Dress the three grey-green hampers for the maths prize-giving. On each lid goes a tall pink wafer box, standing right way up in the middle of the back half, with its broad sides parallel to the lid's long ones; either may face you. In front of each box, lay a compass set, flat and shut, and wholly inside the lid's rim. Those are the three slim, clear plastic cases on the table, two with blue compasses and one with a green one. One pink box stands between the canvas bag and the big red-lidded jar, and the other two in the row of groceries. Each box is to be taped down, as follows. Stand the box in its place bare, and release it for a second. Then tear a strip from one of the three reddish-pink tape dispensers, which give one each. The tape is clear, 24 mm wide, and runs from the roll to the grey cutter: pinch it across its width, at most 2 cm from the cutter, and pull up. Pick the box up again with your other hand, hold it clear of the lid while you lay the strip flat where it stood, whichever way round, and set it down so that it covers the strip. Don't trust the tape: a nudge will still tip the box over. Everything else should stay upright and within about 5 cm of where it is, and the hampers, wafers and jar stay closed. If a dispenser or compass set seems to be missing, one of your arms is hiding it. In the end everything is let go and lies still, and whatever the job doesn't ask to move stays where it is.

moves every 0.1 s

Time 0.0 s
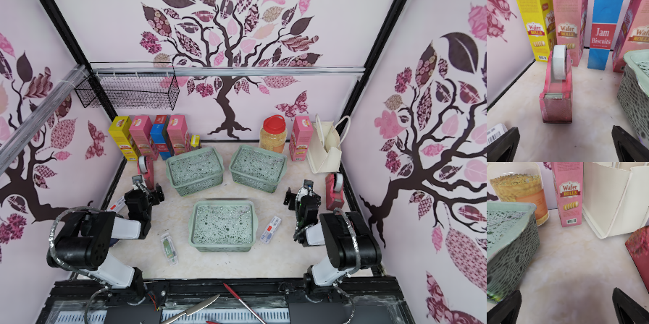C550 R563701376511532594599504487092 L395699378469532589595506531092

R502510492493504501484 L501510488493498498474
R503520483486508502484 L502521477485496495474
R504519483487508502492 L501520476486495495487
R502518478485511503500 L504520468483494494500
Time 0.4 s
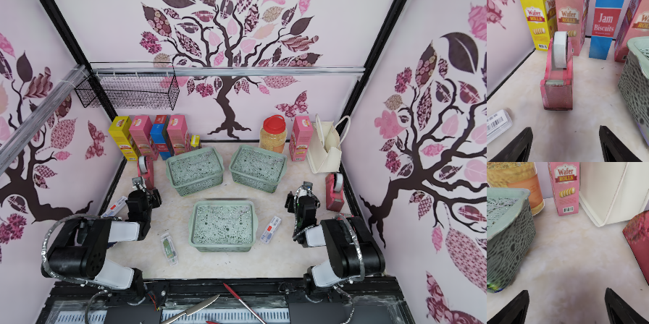C550 R563705373514541590598504483076 L396702373469541586595505532066

R501519474482513504500 L506522460480493493500
R499515476484512504500 L506520461481493494500
R497510475483514505500 L507518457481492493500
R494510472481515505500 L509521452478491493500
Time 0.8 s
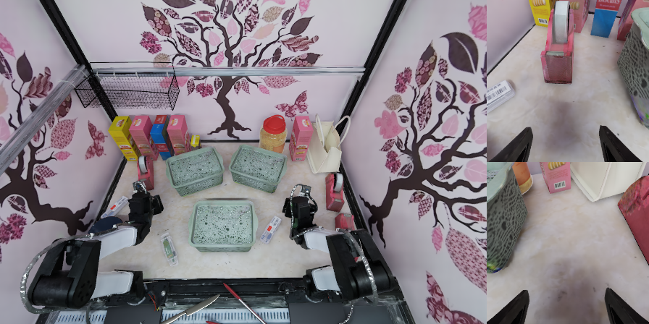C550 R560708366519555581596505474076 L400705364470556577594503534066

R495507475483513504500 L507516458481492494500
R495505472483515504500 L509511458482492494500
R493506468481516505500 L510508457481491493500
R492503472484514504500 L510504463484492494500
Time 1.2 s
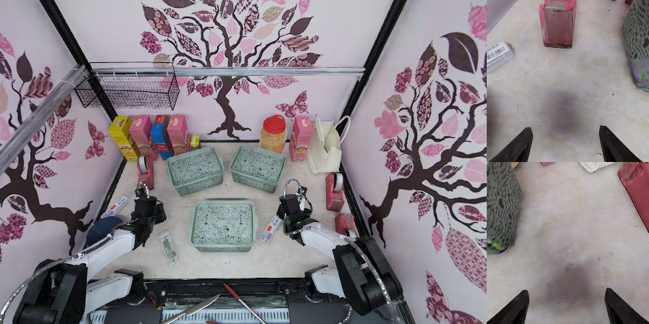C550 R555709359522569569593506465076 L406707353473570566593502537066

R492500472484514505500 L511502460484491494500
R493500470482515505500 L512503456482491493500
R493499474485513504500 L510502461484492495500
R491499473484513503500 L510500459484491494500
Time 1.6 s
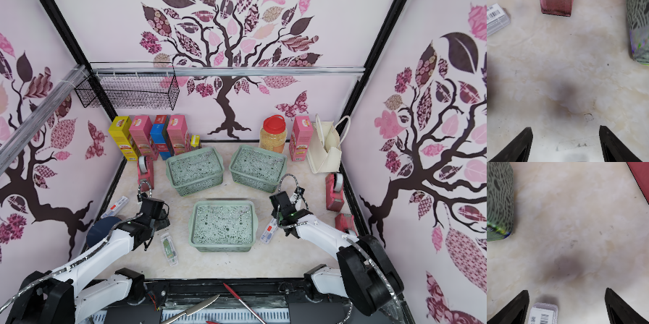C550 R550708354523579557589507455076 L411708343476580554591500541066

R490502469482513503500 L513501456482491493500
R491501472483511503500 L512500460484492493500
R490499474485510503500 L514499459484492493500
R490500476486510503500 L513500458483492493500
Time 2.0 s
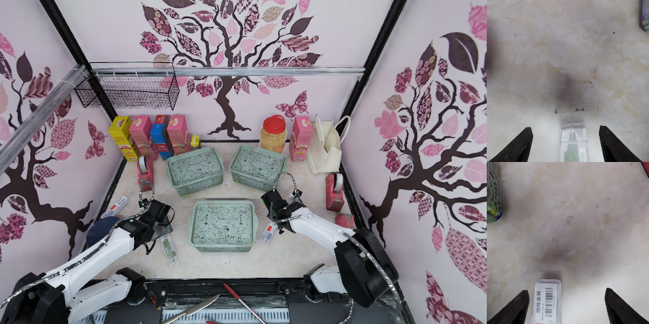C550 R545708348523587544584504446076 L417708333480589541589500545066

R489499478487508502500 L514499460484494493500
R491498485490506501500 L512498465486494494500
R495497489493504500500 L509498470488494496500
R496496493495503499500 L508497474490495497500
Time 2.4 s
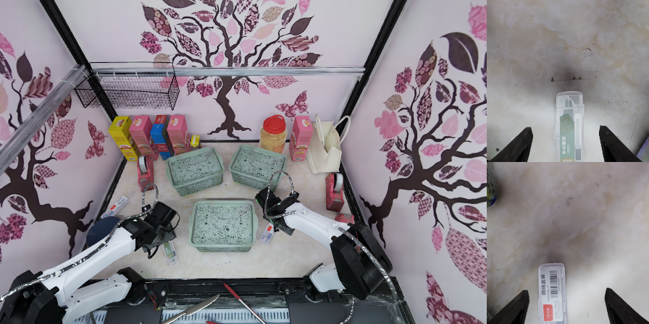C550 R541708345522590536582503442076 L423708325485594531588498547066

R497496495496502499500 L506497478491496498500
R497496497497501499500 L504497481492496498500
R498497497 L501497484493497499500
R499497497 L502497487495498500500
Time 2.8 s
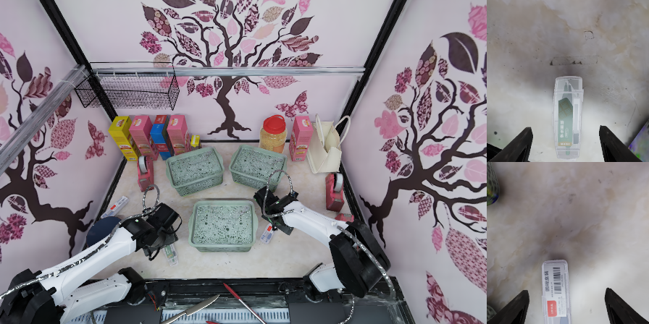C550 R540708345522591535581503442076 L425707322488596526587498549066

R500497497 L503496489496500501500
R501497497 L505496490496501501500
R501497497 L503496491496501501500
R501497497 L500496492497500501500
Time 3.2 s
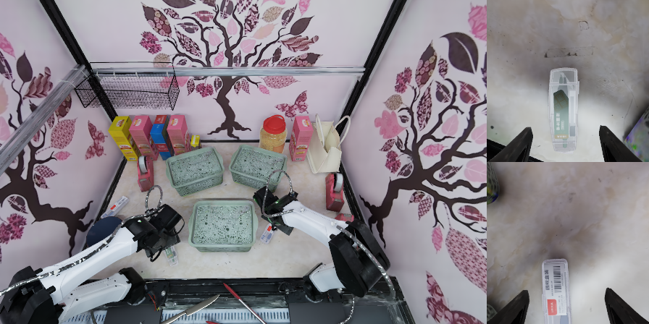C550 R540707345522591534581502442076 L428707320489596525588498548066

R501497498 L498497493497500502500
R502499498 L497496493497499502500
R502500499 L496496494497499502500
L496496494498499502500
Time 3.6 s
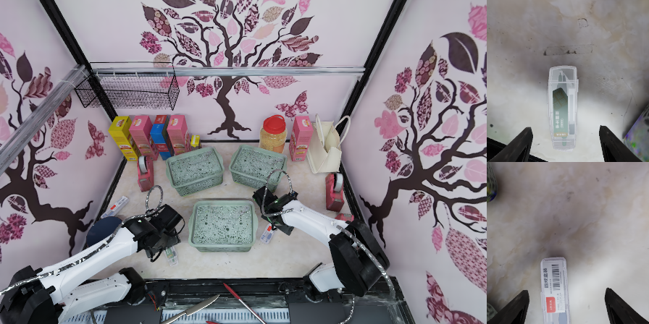C550 R540707344523592533581501441076 L428707320490596524588498548066

L496497494498499502500
L496498495
L497498497
L498498499
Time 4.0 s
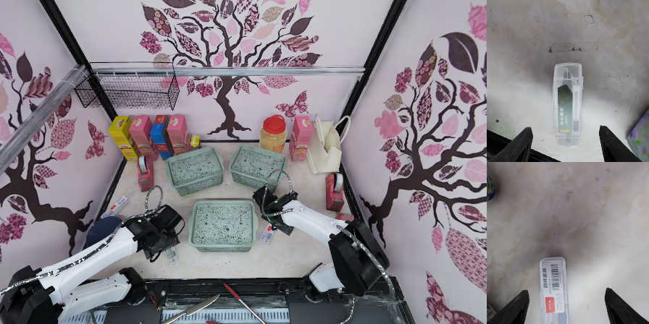C550 R540707344523592533581501441076 L427707318488597522588500548066

hold
hold
hold
hold
R498506506502499501500 L503507506502500499500
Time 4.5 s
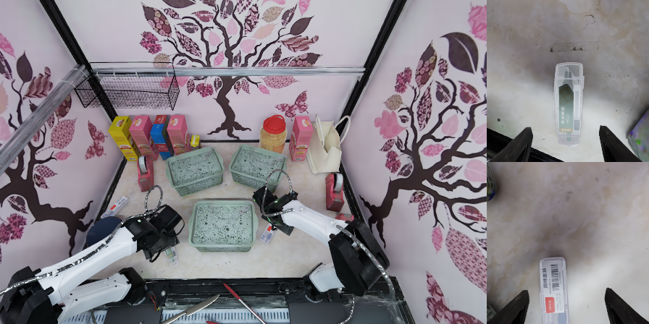C550 R540707344523592533581501441076 L427706318488597522588500548066

R495513510504498502500 L507515511504500497500
R495522510503499501500 L506524511504501498500
R497527506 L502530507
R498524503 L501526505
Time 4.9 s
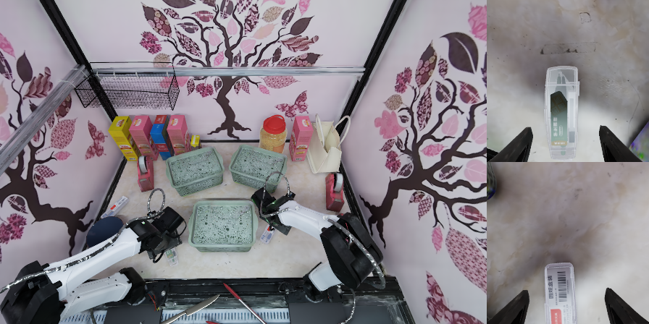C550 R538713346523591534581502441076 L428712320489597524588498548066

R499520502 L500521505
R499516501 L500518504
R500515499 L498518502500501500500
R501514498499499499500 L497517501
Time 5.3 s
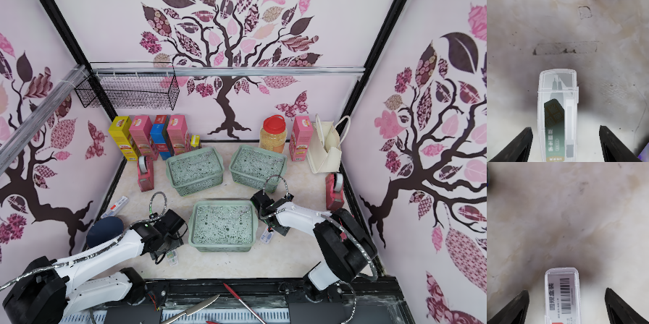C550 R538717347522591535581503442076 L429716321490596525587496548066

R502513496 L496515499498501502500
R503512495498499498500 L495514497498501502500
R504512493497499498500 L494514495497501502500
R504511493497499498500 L493513494497501503500
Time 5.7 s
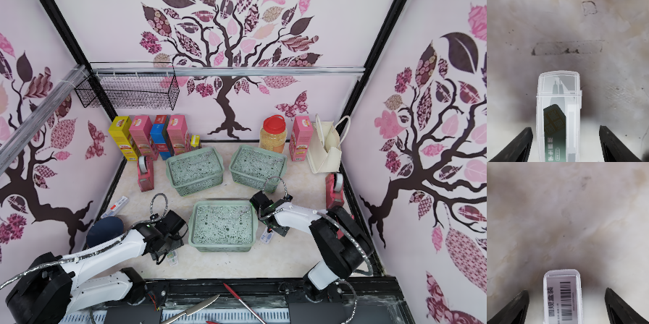C550 R537719347523591535581502442076 L428719321490596524587497549066

R504510493497499498500 L494511495497501502500
R504508494 L495509496498501502500
R504507494 L495508496
R504506494 L495508496
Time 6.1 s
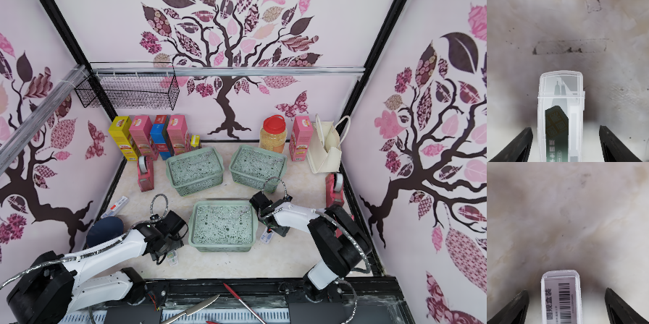C550 R537720347523591534581501442076 L428719321489596524587498549066

R503505494 L495508496
R504506494 L495507496
R503505495499500499460 L496506497498500501460
R502503497499500499460 L498503499499500501460
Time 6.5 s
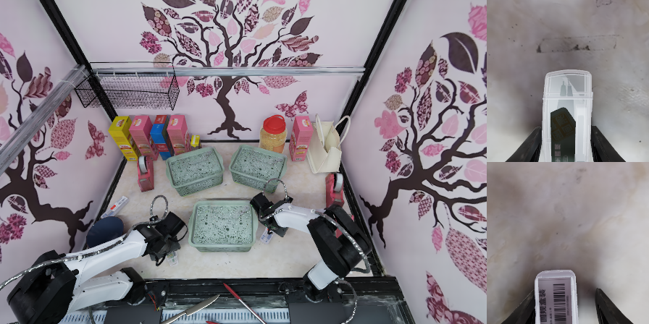C550 R538721346524591533581500442048 L427721320488597523588499548045

R500501499500500500460 L499501500500500500460
R500501499500500500461 L500501500500500500460
R500501499500500500461 L500501500500500500460
R500501499500500500462 L500501500500500500460
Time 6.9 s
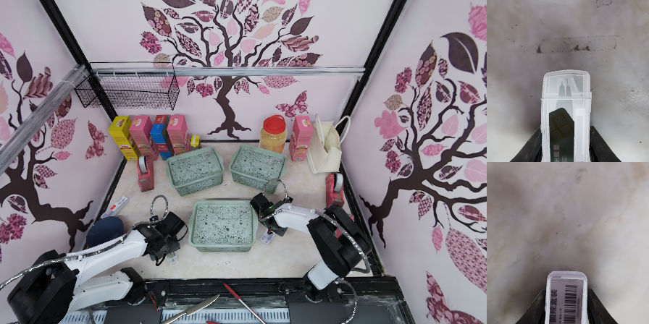C550 R538721346524591533581500442039 L427721320488597523588500548042

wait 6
L499501499
L499501499
L499501499
hold
hold
hold
hold
hold
L499501499
hold
L494491500497504502490
L488481502494507503490
R507494496497498499490 L491470512495511502490
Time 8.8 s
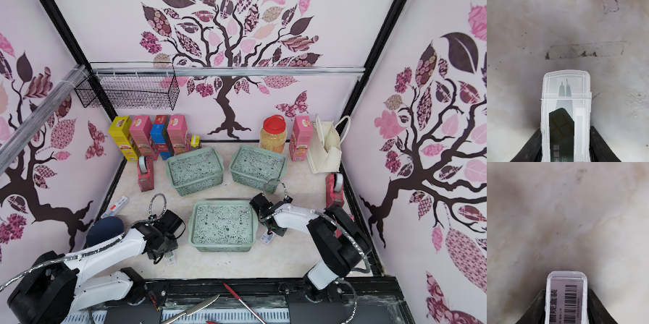C550 R538721346524591534582500442039 L424719321486597520588503547042

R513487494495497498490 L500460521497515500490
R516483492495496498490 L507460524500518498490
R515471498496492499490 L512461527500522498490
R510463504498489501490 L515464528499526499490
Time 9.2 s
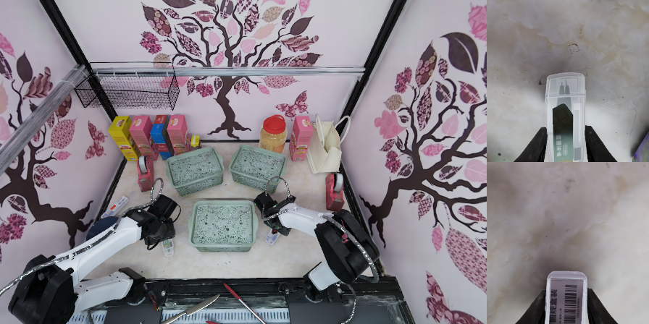C550 R543717344525592531584496446039 L425708330490597523594502533019

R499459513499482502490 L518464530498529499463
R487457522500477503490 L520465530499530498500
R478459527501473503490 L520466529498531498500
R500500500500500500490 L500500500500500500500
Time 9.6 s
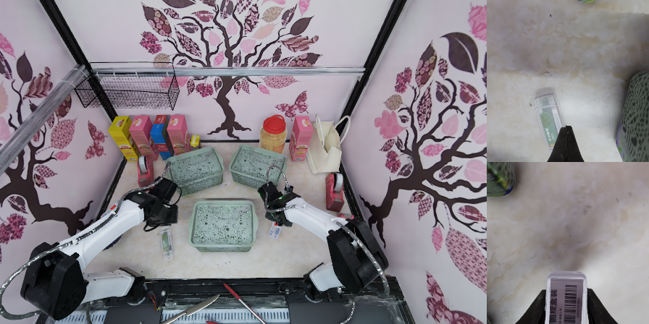C550 R541708349519592535592496462039 L429699340496597525600502509000

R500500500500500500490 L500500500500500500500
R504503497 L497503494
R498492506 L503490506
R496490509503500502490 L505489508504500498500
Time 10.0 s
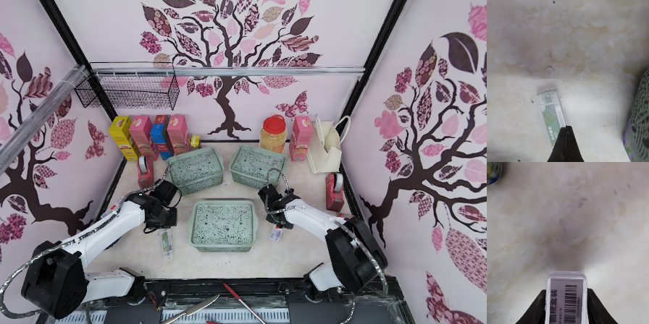C550 R542711347521593531592493461039 L428703337494598521599503511000

R496490509503500502490 L505489507503500498500
R496490509503500502490 L505489507503500498500
R493485511502493501490 L501491502504495498540
R490480513500486500490 L497494495505491498540
R485474517499479500490 L493500487505486497540
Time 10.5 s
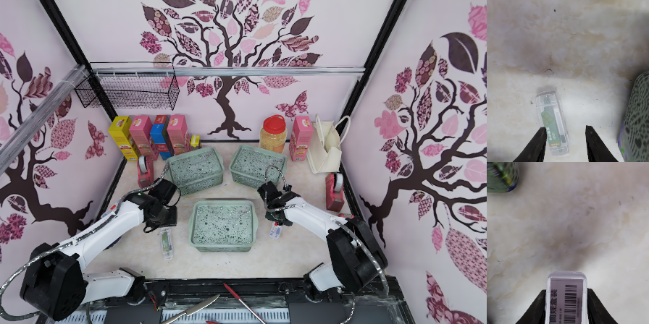C550 R540707350518592534594493467039 L428701338495597524599501515043

R482471518498474500490 L490504480505484497527
R479470520498472500490 L490512480506483496519
R479470520498471500490 L492517483507484496506
R477472520498470500490 L497526491506489497500
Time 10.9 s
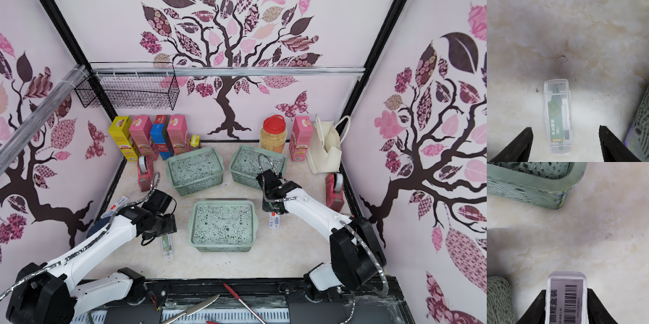C550 R534697357509592539599493492039 L425705331494596527596498528065

R477472520498469500490 L501531499505494497500
R475472521498469500490 L502531503503497498500
R475473521498469500490 L502529503
R474474522498469500490 L501523501501499500500
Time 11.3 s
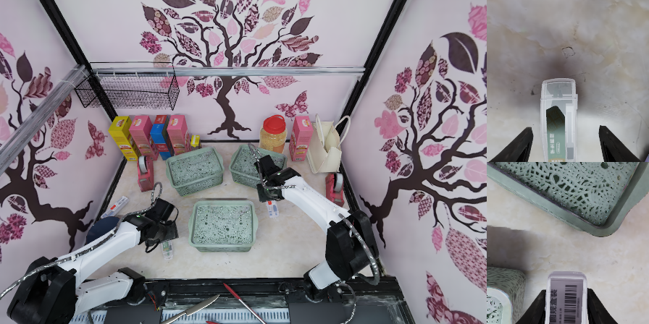C550 R527688365499592540598492521039 L424715330494596527595497531065

R475476522499469501490 L499520497499499500500
R476479525499469501490 L500512497
R476481526499469501490 L500507498
R476485528499469501490 L500503498
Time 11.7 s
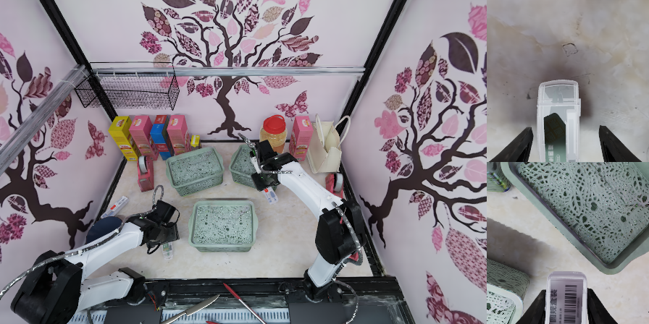C550 R520682375489592538588491547039 L424718330494596527595498531065

R477488528498468502490 L500503497
R478491528498468502490 L500503496
R479492528497468503490 L500503496
R479493526497468503490 L499503497500499500460
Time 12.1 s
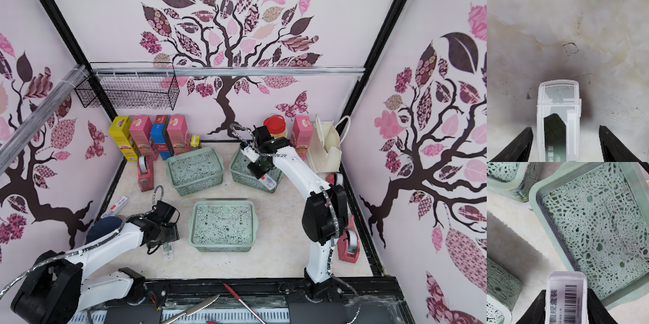C550 R515680385481592533574491567039 L424718330494596527595498531066

R479495523496468504490 L500502498500500500460
R479497521496469505490 L500501499500500500460
R480499520495469506490 L500500499500500500460
R481504523497472507490 L500500499500500500460
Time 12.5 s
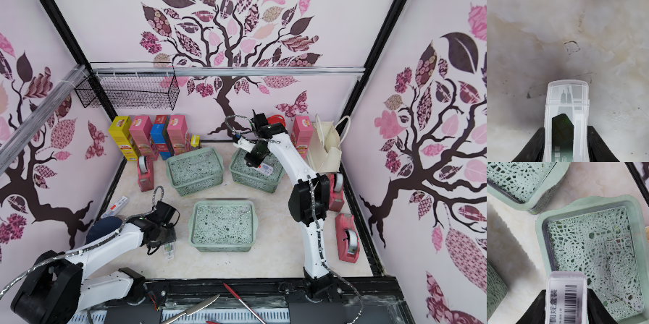C550 R508679399470592526550492586039 L424719329494596527595498531041

R482507524499476508490 L500500499500500500460
R487508511498483507490
R490513505498489506490
R493515501498493505490
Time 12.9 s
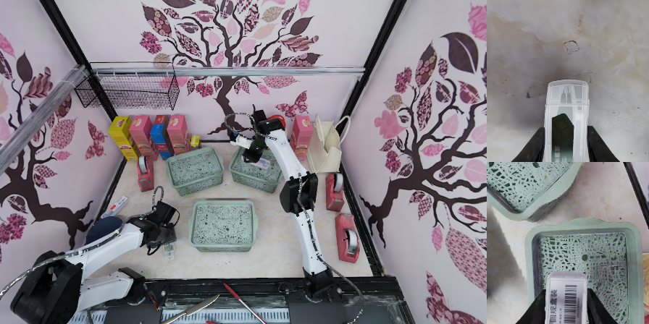C550 R505682405464591522537493592039 L424719329494596527595497531041

R493516506499496505490
R493516509500497505490
R494510509501498506490
R496512504499498505490
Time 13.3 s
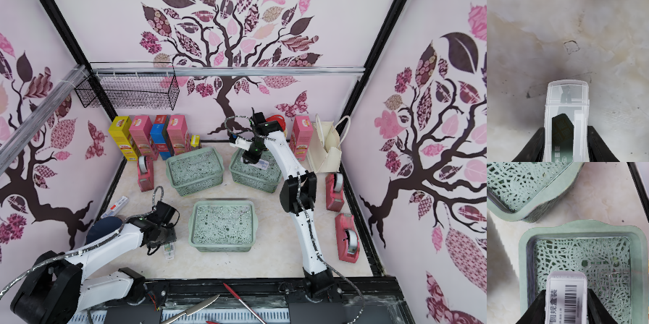C550 R505687407464591521535492593039 L424719329494596527595497532041

R497513500498499504490
R497509499498499504490
R497505498498499504490
R496500499499499505490
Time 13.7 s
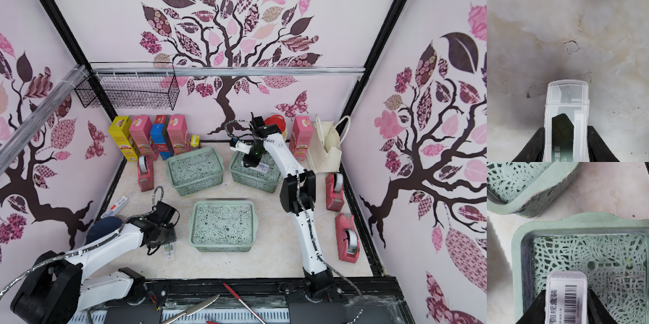C550 R505692406465592518535495594039 L424719329494596527595497532041

R497501498499500505490
R497502497498500504490
R497497497499500505490
R497490500501500505490
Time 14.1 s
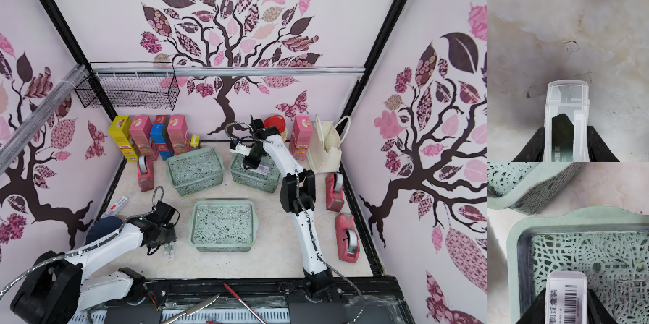C550 R505695405465592516535497594039 L424719329494596527595497532041

R497490500501499505490
R497488499501499505490
R496488499501500505490
R497488499501500505490
R497489499501500505490
